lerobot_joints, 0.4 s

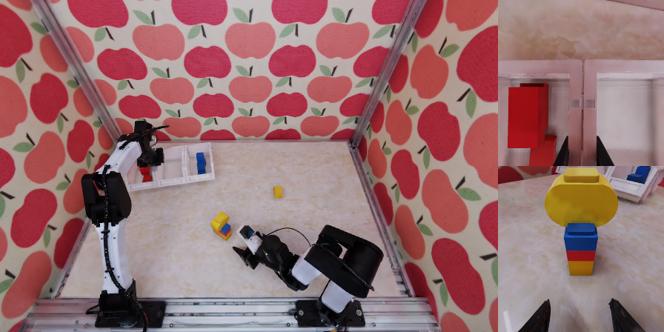R joints 52 93 10 59 -1 0, 211 -30 42, 55 72 -41, 80 -61 0, 56. L joints 3 134 119 -50 -3 -7, 557 340 73, 41 7 -91, 17 -99 0, 22. Camera -132 -66 873, 64 1 -77, 0 -100 -1
{"right_j1.pos": 52.1, "right_j2.pos": 92.7, "right_j3.pos": 10.0, "right_j4.pos": 59.1, "right_j5.pos": -0.6, "right_j6.pos": -0.3, "right_grip.pos": 59, "left_j1.pos": 3.0, "left_j2.pos": 133.8, "left_j3.pos": 119.1, "left_j4.pos": -50.5, "left_j5.pos": -2.8, "left_j6.pos": -6.9, "left_grip.pos": 24}

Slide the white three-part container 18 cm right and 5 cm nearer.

{"right_j1.pos": 52.1, "right_j2.pos": 92.7, "right_j3.pos": 10.0, "right_j4.pos": 59.1, "right_j5.pos": -0.6, "right_j6.pos": -0.3, "right_grip.pos": 59, "left_j1.pos": -5.1, "left_j2.pos": 126.7, "left_j3.pos": 112.6, "left_j4.pos": -49.6, "left_j5.pos": -6.1, "left_j6.pos": -13.6, "left_grip.pos": 6}
